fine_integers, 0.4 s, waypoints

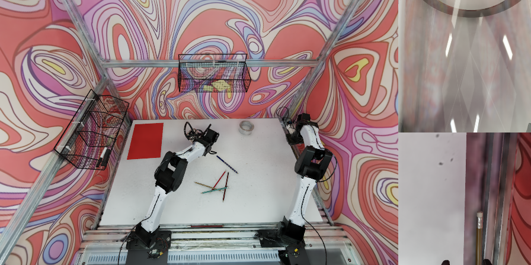R 509 -526 42, 22 -22 -95, 4 -97 23, 25. L 510 52 32, 63 11 -77, 59 -71 38, 92. Camera -84 69 904, 62 0 -78, -1 -100 -1
50948,-52616,4191,28926,898,3219,2496,50977,5214,3178,25900,11076,9843,9240

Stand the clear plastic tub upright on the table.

50944,-52614,4192,28931,899,3207,2600,50963,5212,3486,25847,11095,9958,9240
